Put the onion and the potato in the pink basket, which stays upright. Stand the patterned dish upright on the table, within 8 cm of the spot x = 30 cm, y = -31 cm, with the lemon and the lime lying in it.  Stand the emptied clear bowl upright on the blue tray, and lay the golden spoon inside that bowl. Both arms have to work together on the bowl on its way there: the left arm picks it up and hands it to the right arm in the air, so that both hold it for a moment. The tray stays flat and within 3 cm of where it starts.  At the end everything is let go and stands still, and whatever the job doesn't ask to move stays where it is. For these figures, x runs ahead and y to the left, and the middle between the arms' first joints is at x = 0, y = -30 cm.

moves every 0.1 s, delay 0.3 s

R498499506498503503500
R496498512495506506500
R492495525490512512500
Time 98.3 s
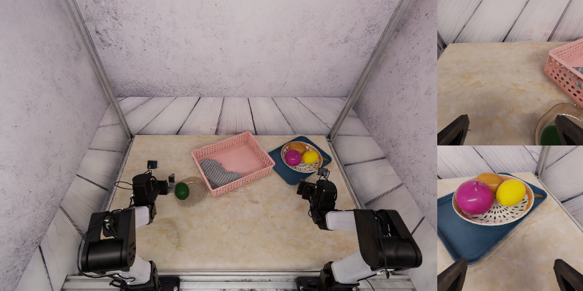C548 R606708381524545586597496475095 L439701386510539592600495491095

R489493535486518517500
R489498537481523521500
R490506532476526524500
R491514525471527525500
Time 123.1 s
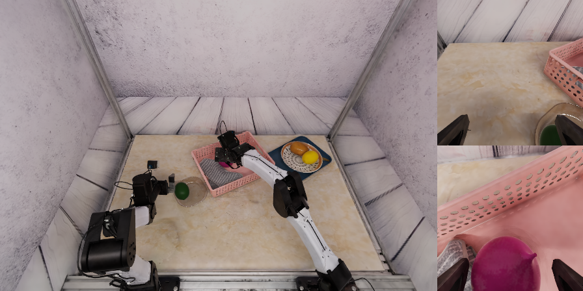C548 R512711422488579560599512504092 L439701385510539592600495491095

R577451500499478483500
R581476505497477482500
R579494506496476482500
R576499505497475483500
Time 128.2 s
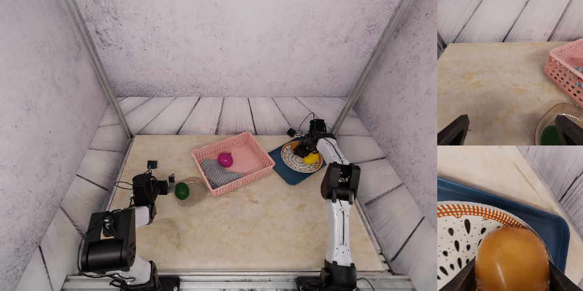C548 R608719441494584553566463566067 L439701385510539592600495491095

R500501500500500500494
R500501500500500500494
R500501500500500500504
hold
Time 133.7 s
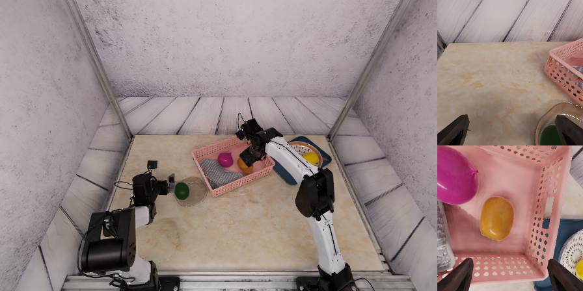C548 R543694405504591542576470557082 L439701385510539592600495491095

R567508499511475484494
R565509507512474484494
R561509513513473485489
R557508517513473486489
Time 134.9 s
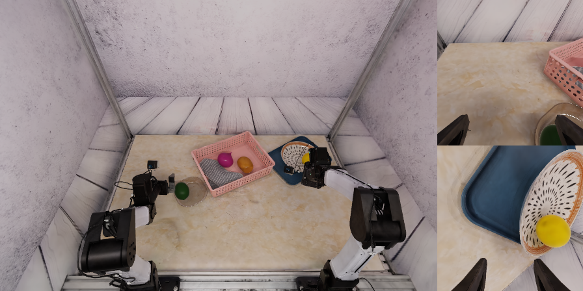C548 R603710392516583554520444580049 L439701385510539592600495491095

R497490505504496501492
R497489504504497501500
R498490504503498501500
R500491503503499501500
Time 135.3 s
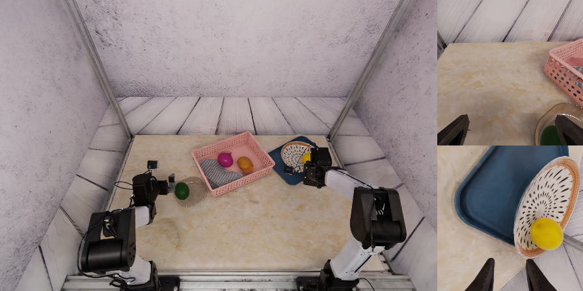C548 R603709393514581557515441580033 L439701385510539592600495491095

R500493502
R501495502
R500498501
hold
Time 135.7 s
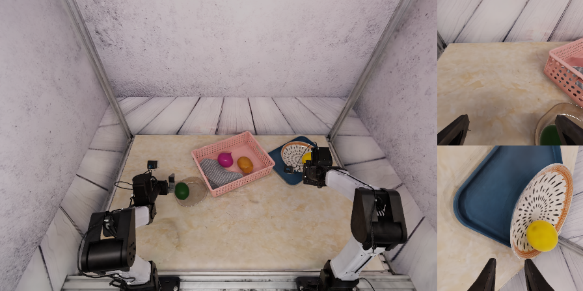C548 R602708394512580559514440579031 L439701385510539592600495491095

hold
R500509507
R500518514
R500526520
R501534522
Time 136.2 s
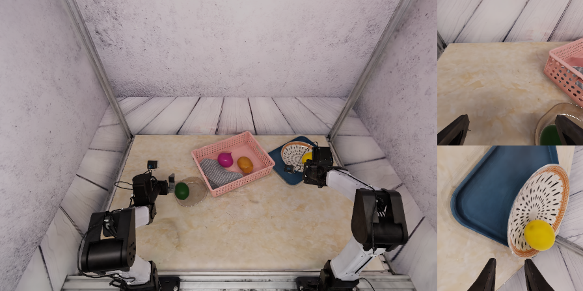C548 R602707394512579560514439578031 L439701385510539592600495491095

R502531523
R502525524
R503518522
R503516518
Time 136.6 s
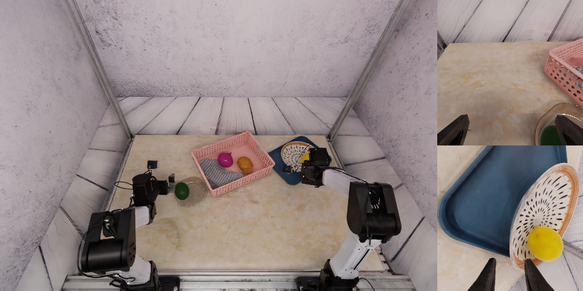C548 R602714398512580559514440579031 L439701385510539592600495491095

R502513512
R501510508
R500509505
R500508505
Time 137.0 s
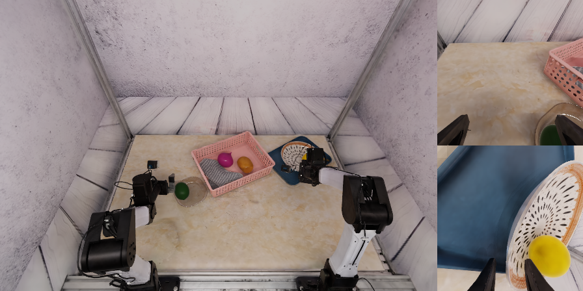C548 R603718403512579560515439578031 L439701385510539592600495491095

R500509504499500499495
R500509504498500499495
R500508502498500500490
R500505501499500500490
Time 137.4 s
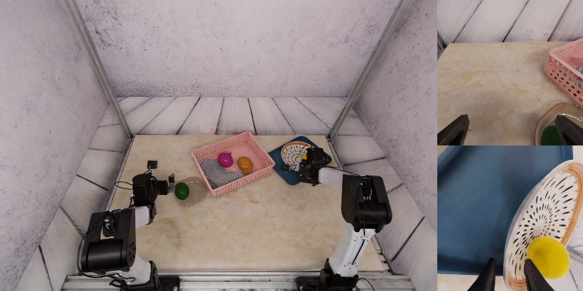C548 R603719404512579561515438577030 L439701385510539592600495491095

R500502499499500500490
R500502499499500500491
R500502499499500500492
R500500500500500500494
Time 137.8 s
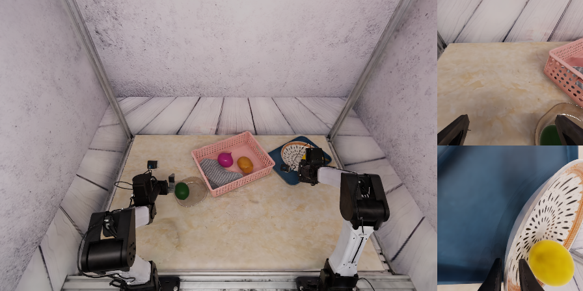C548 R603720405512579560514439578017 L439701385510539592600495491095

R500499501501500500495
R500498501
hold
hold
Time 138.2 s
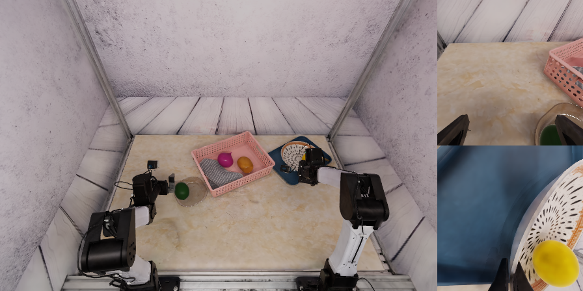C548 R603721405512580559514440578005 L439701385510539592600495491095

R500499500500500500505
R500499500
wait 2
R500490500 L503500499496498501500
R500480500 L507501498493496501500
R500459499 L512501496485492503500
R499439498501499500500 L516497495480488504500
R495422494503496499500 L518499492472483505500
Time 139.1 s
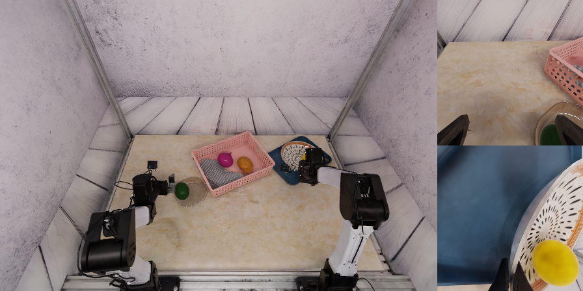C548 R603721405512580559514440579005 L440702385509542590600496492095

R491411492505494499500 L517507486466479506500
R487408487509492499500 L515517478459475507500
R483409483511490500500 L512525472455474509500
R478423466512488500500 L509530466453473510493
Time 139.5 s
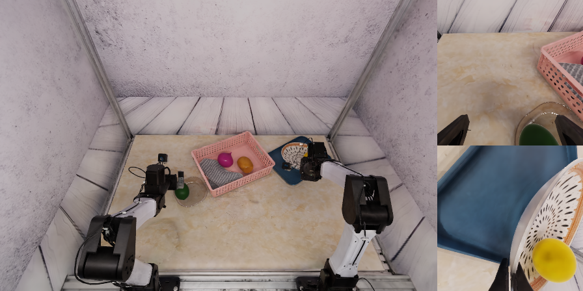C548 R603713401511585552514447584004 L449697387503554584600498498095

R476436452511487500500 L508528462453473511493
R476455440510486500500 L505523460457475512500
R476469434508486501500 L503517460460477512500
R473481436507487501500 L499513459465481511500
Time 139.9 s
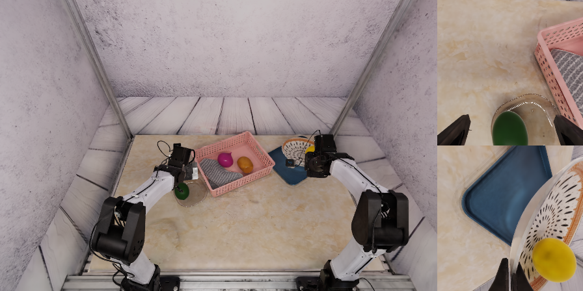C548 R598694391506584554506446584004 L460698387488580559599504515090

R469485439508487501500 L497509462469484511500
R461490446509486501500 L494506465475487510500
R457494450510486502500 L495504470480490508500
R452500458509488502500 L494503473484493507500
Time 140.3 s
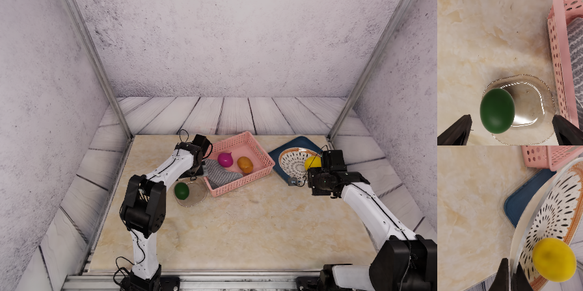C548 R592690367499584554496446584004 L467702384475593528594516529089

R450506463509491503500 L494502478488496505500
R448510471509494503500 L494502482491497504500
R447512477509496504500 L495502484492498504500
R446512485511499505500 L496502486493498504500
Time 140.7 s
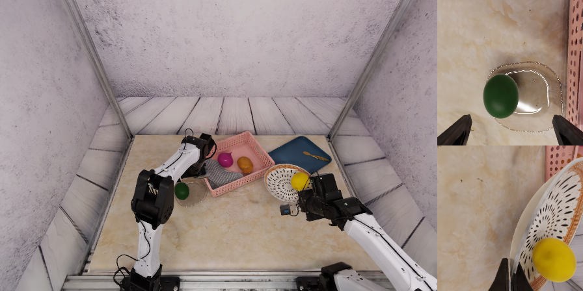C548 R576694346489584552479446582004 L467703380470594513591524534089

R443510492513501507500 L496502487494499503500
R441509497513503509500 L496502489495499503500
R441507500513503511500 L497502492496499502500
R447503504513504512500 L497502495497500502500
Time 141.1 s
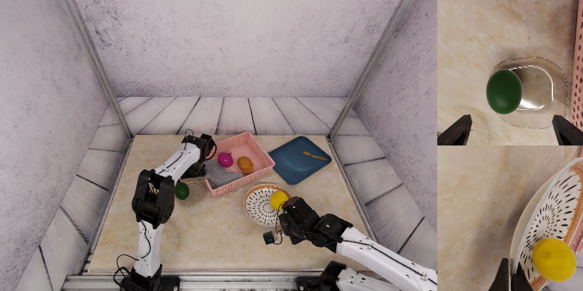C548 R559705331483587546462451578004 L467703378469594509590526535089

R452501506513505513500 L499502498
R465500511513506512500
R476501514512507512500
R486502515511507510500 L500498502
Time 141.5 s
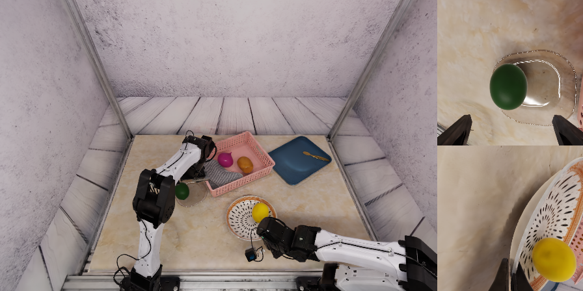C548 R544714323481587545455452575004 L466703376467594505589530535089

R492503513509506508500 L499499502
R494505511507505506500 L499499502
R496507508506504504500
R498510506505503503500
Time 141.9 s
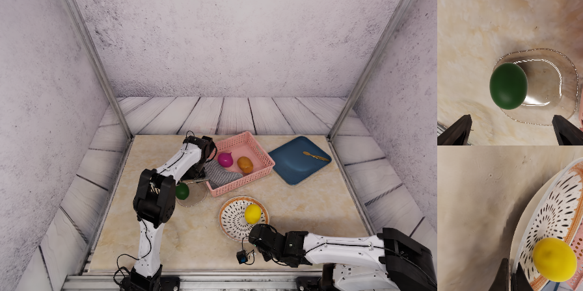C548 R537718324477584550460445573004 L466703376467594505589530534089

R501512504504502502500
R503510502503502501500
R504507501
R505505500
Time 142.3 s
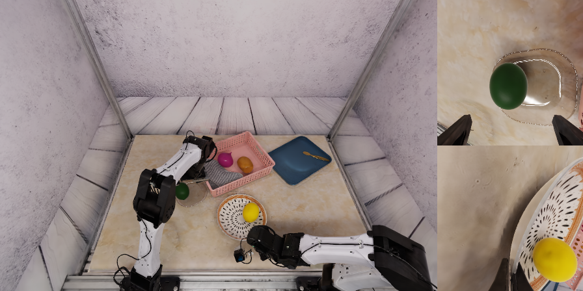C548 R535720326474580554464440572004 L466703376467594505589530534089

R506505499
R506504499
R506504499
R506504499
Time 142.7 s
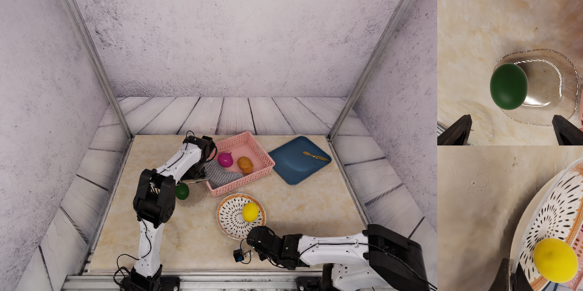C548 R535721327474579555465439571004 L466703376466594505589530534089

R505504499
R505503499
R505503499
R504503499
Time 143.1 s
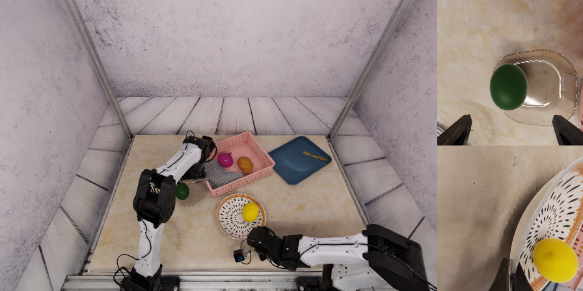C548 R535722327473578556465438570004 L466703376466594505589530534089

R504503499
R504502499
R504502499
R503502499
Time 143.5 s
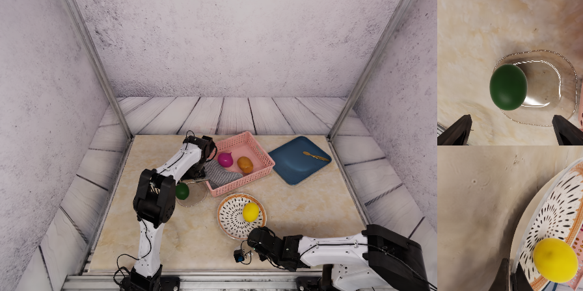C548 R535722327474578556465438570004 L466703376466594505589530534089

R503502499
R503502498
R503502498
R503502499
R502502498
R501502498
R501501498
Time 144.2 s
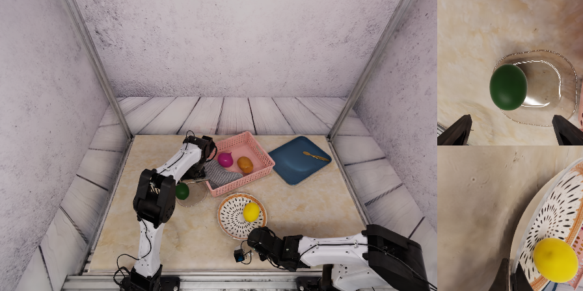C548 R535722327474578557466438570004 L466703376466594505589530534088

hold
R500501499499499500526 L495510498
R500501499499499500526 L490520497
R497499500500499501515 L487530496
R491494503501499504500 L484530500
R493485498502499504500 L486527506504499498500
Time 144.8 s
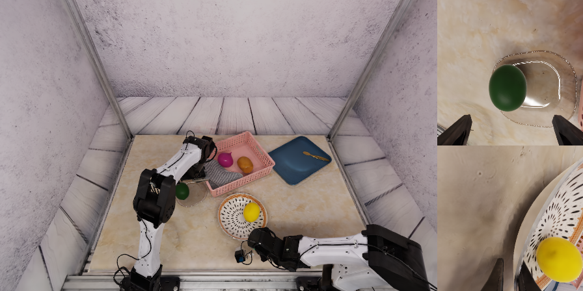C548 R537723326477580555464440571022 L466705376466594505589530534088

R496476492501500504500 L489525508505500498500
R500459489497507507511 L492520508504500498500
R503445491492515510511 L495515507504501499500
R505442499487525512506 L497509505503501499500
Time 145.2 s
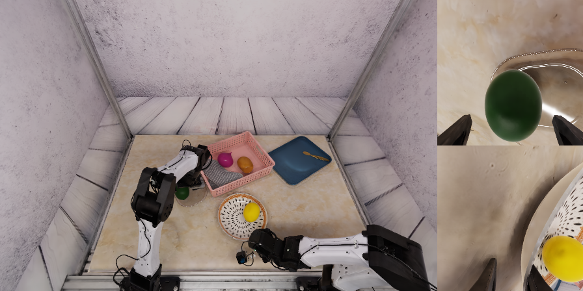C548 R538723325478581555463441572030 L460716374465594502589532533088

R509449503482530511500 L498507502
R514460505478532510500 L498504500500500500494
R516464505477533510500 L498502499500500500494
R515469507476532511500 L497502498499499500488
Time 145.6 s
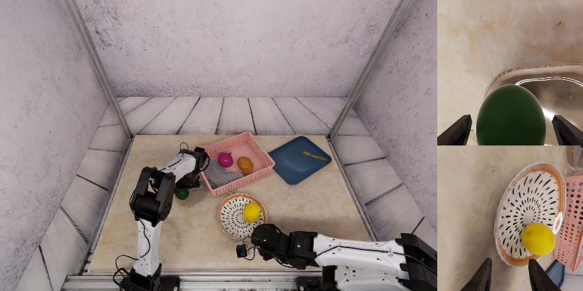C548 R537704324475582552485444581040 L459720376467594506589530534088

R513472510476532511500 L497502498499499500488
R513477514476532512500 L497502498499499500488
R511480516476531513500 L498502497499500500488
R511482519476531514500 L500502497499500500488
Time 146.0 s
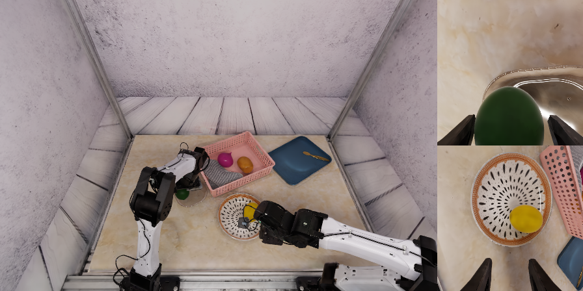C548 R541692329481589541522463590040 L459721376467594506589529534073

R510483522477530515500 L500502498499500500488
R509485525478530516500 L500502498499500500488
R508486526478529516500 L500502498499500500488
R508488529478529517500 L500502498499500500494
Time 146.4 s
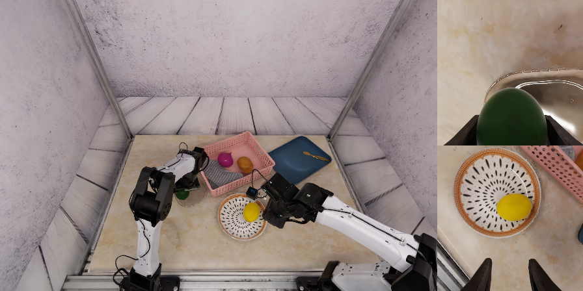C548 R546686338482594527557487581040 L459721376467594506589529534064

R508489531479529517500 L500502498499500500494
R508491532479529517500 L500502498499500500494
R508491533479529517500 L500502498499500500504
R507491534480529517500 L500502498
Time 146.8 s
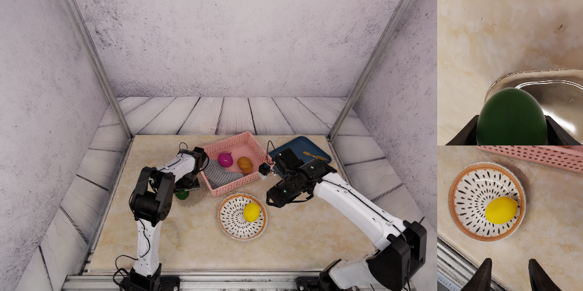C548 R551683350475596515582513556040 L459721376467594506589529534063

R508491534480529517500 L500502498
R506492529482525515500 L500502498
R504492525484522513500 L500502498
R501494516487516511500 L500502498
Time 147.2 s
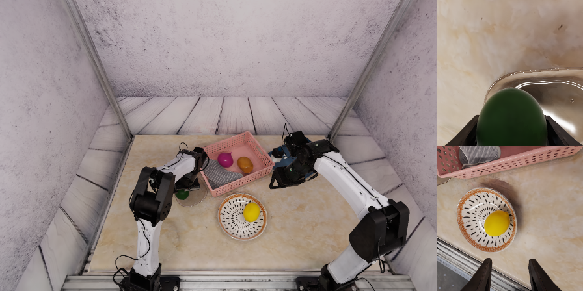C548 R556682361466594507591531526040 L459721376467594506589529534063

R499494511490512509500 L500501498
R497495504494507506500 L500502498
R496496502497503504500 L500501498
R496496501498501503500 L500502498
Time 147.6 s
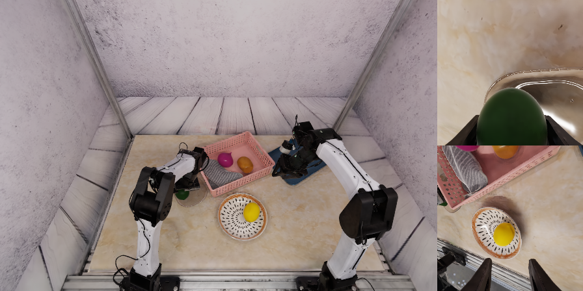C548 R559681371456590503590544497040 L459721376467594506589529534063

R497497502 L500502498
R498497503 L500502498
R498498504 L500501498
R498498503 L500501498
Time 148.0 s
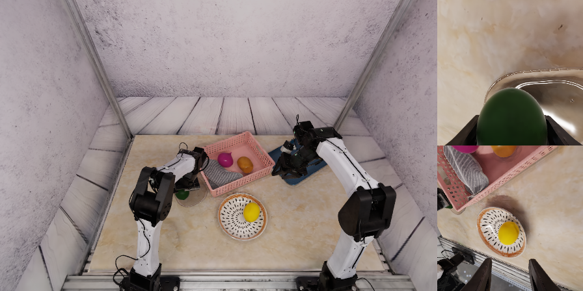C548 R559680370455589501589545493040 L459721376467594506589529534063

R499499502 L500501498
L500501498
L500501498
L500501498
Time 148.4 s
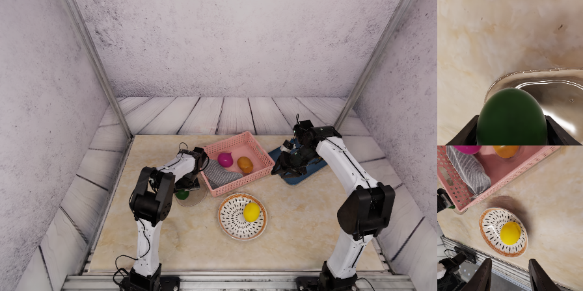C548 R558680371453588501588547493040 L459721376467594506589529534063

L500502498
L501491497
L501479497
L511466487500505500500
L521454479501509499500
L538446468504515498500
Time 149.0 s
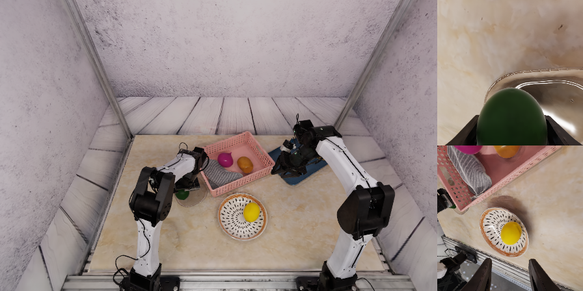C548 R558679371453588501588547493040 L458721375466594505589530534063

L549446456504519498500
L554454449503521498500
L555461449502521499500
L559469457502520499500
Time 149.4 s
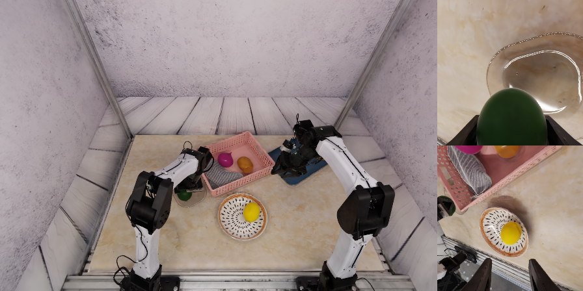C548 R558679371453588501588547493040 L468709367468594511593529522063

L564474463502519498500
L570483475503519498500
L576490484504519497500
L567511488503518498500
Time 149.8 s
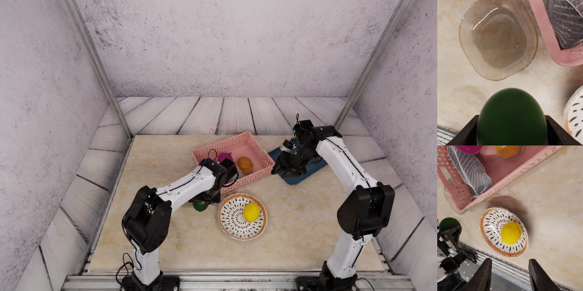C548 R558679371453588501588547493040 L485701352472594518596529499063

L555527488502517499500
L539535492502514498500
L531539496503512497500
L521535501503508497500
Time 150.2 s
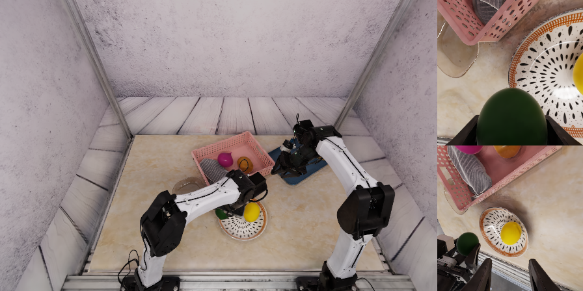C548 R558679371453588501588547493040 L507701344478594526593528477063

L517528504503505496500
L516520506504503495500
L514516507504502495500
L513509506503501496500
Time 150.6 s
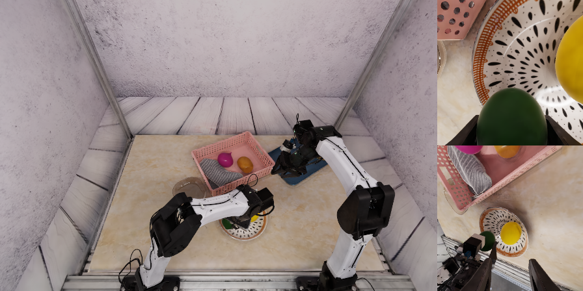C548 R558679371453588501588547493040 L513714341480594527590529467063

L511505505502501497500
L508502503502501499516
L507502502501501499516
L506501502501501499511
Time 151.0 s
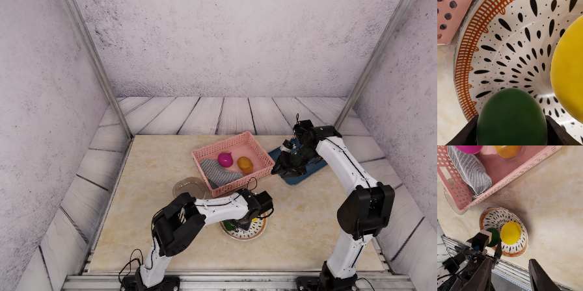C548 R558679371453588501588547493040 L514718342483594529590527466063

L506501502
L506500501
L505499501
L504498501
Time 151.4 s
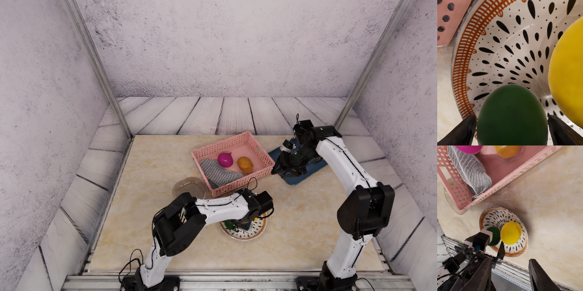C548 R558679371453588501588547493040 L515719342483594530590527466078

L503497502
L503497502
L502497502
L502498502
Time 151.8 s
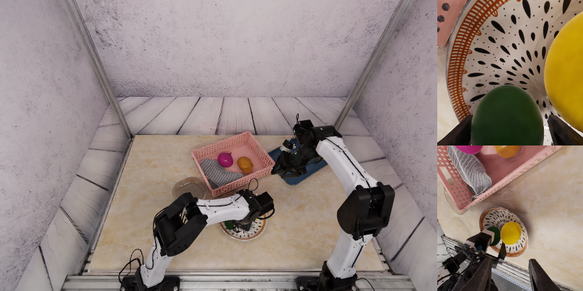C548 R558679371453588501588547493040 L516720342484594530590526466078

L501498501
hold
hold
hold
hold
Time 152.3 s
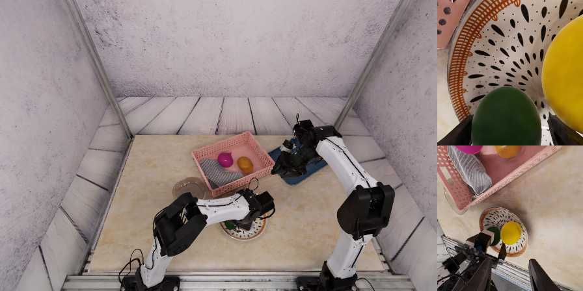C548 R558679371453588501588547493040 L516719342484594530590526466078

L503490499
L505479498
L504457497499497498500
L499441496498495497500
L486436497496489493500
L476435497495485488500
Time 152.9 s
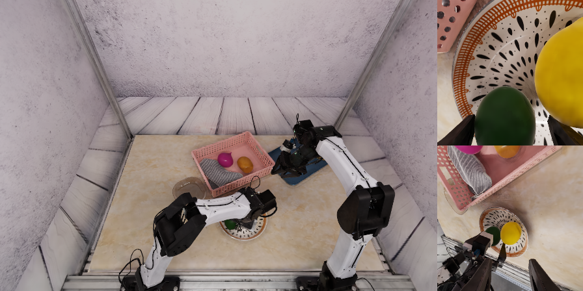C548 R558679371453588501588547493040 L519715343486594531590525465078

L455449501492481483500
L442463507491477480500
L431486510490476477500
L430504511490477476500
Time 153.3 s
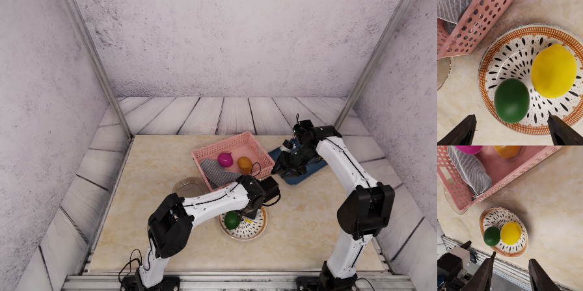C548 R558679371453588501588547493040 L518698345491595531595518472078

L435516513492480474500
L443519517494483473500
L448519520497485472494
L450518523499486472494
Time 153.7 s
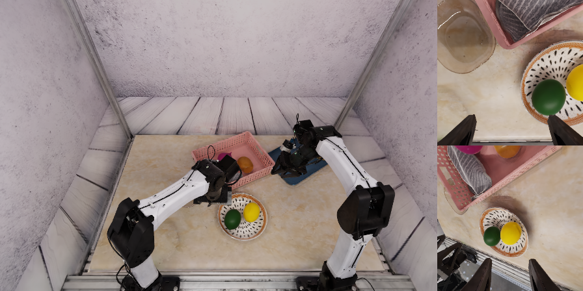C548 R558679371453588501588547493040 L488694350502598520600497505078

L451517523500487472488
L453515523501488472488
L461512520502491475488
L469514517501494478488
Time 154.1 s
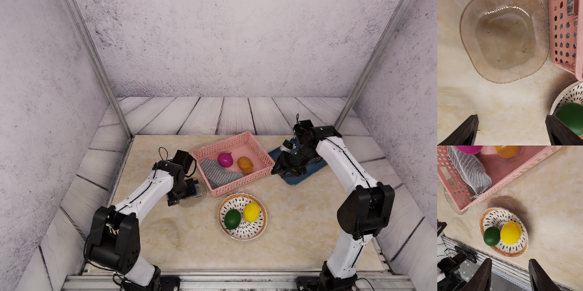C548 R558679371453588501588547493040 L467701356516597517594480528071

L482512511501497482488
L491507508502499485488
L501500505503501488488
L506497504504502491488
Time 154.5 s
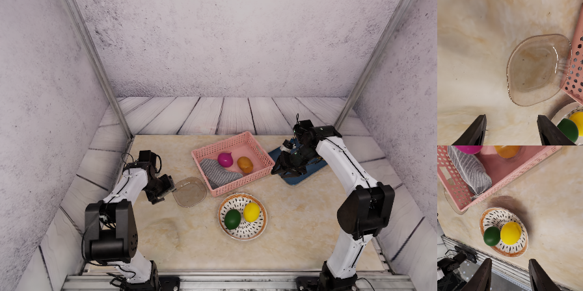C548 R558679371453588501588547493040 L449706363531593520582463545053

L508496503504502493488
L507496503503502494488
L506496502502501494491
L506497501502501494500
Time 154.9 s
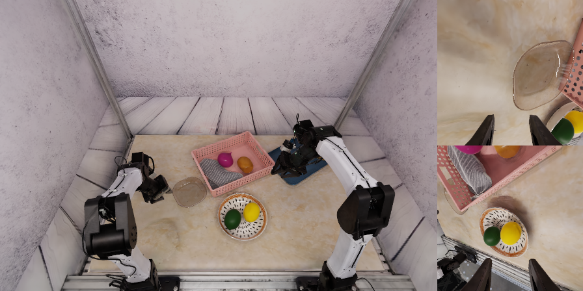C548 R558679371453588501588547493040 L447708364536591521579458545035

L504497501502501495500
L503499500501500497500
L502500499
L501501499
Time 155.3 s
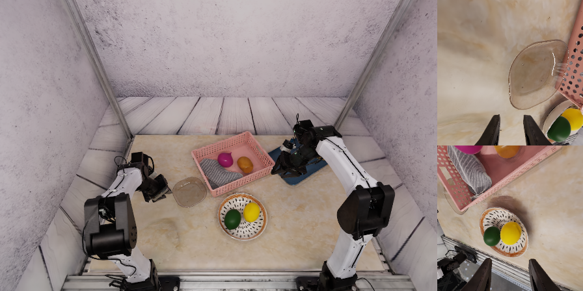C548 R558679371453588501588547493040 L448708365540589522578455544024

L501501498
L500501498
L500501498
hold
